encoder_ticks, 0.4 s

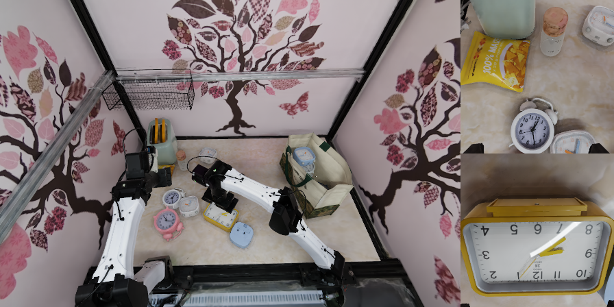R joints 58 142 141 -90 0 88, 247 98 109, -2 -1 -100, -49 -87 2, 90. L joints 7 65 63 -45 2 2, 317 333 250, 69 4 -72, 6 -100 0, 70. Camera -116 60 891, 64 -1 -77, -2 -100 -1
2710,3668,3653,1027,2047,3044,90,2131,2784,2760,1540,2075,2068,70

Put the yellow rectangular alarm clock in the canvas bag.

2673,3664,3625,1053,2048,3007,90,2131,2784,2760,1540,2075,2068,70
